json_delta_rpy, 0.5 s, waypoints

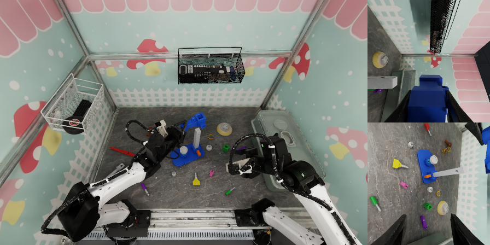R 177 -172 268, 48 54 -70, 77 12 62, 61. L 329 38 307, 79 -61 3, -2 2 100, 43. Camera -115 47 883, 63 -1 -78, -1 -100 0

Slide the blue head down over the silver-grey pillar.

{"right": {"rotation": {"roll": 0.0, "pitch": 0.6, "yaw": 0.2}}, "left": {"position": {"x": 4.3, "y": 0.7, "z": -37.3}, "rotation": {"roll": 0.1, "pitch": 1.2, "yaw": 1.0}, "grip": 0.32}}
